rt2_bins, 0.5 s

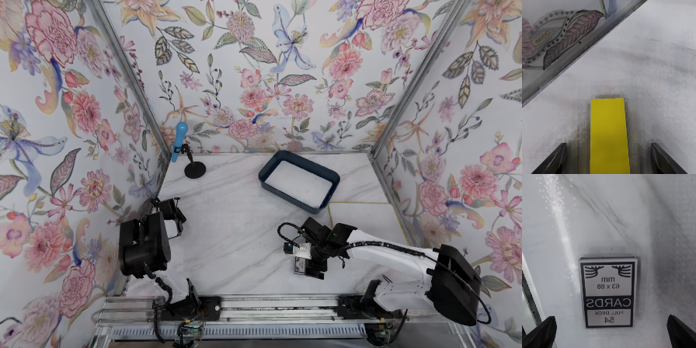R 140 -107 68, 5 20 -98, 98 -17 2, 93. L 340 473 14, 52 46 -72, 67 -74 1, 70. Camera -124 61 886, 64 0 -77, -1 -100 -1

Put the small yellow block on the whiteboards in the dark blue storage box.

0 128 128 127 128 129 128 0 128 128 128 128 128 128 72
